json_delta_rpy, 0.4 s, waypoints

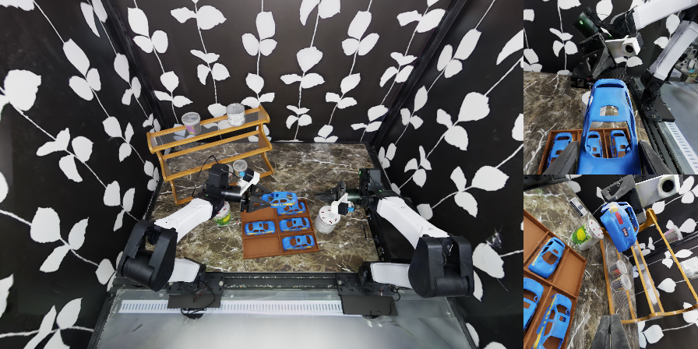R 251 -133 216, 13 97 -20, 60 9 80, 2. L 228 51 235, -9 -99 -10, -99 7 15, 50. Camera -158 75 873, 61 0 -79, 1 -100 1

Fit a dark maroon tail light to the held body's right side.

{"right": {"position": {"x": -17.3, "y": 38.3, "z": 31.1}, "rotation": {"roll": 0.6, "pitch": -25.1, "yaw": 12.9}, "grip": 0.00}, "left": {"position": {"x": -0.1, "y": 0.0, "z": 0.0}, "rotation": {"roll": -0.1, "pitch": 0.0, "yaw": -0.2}, "grip": 0.08}}
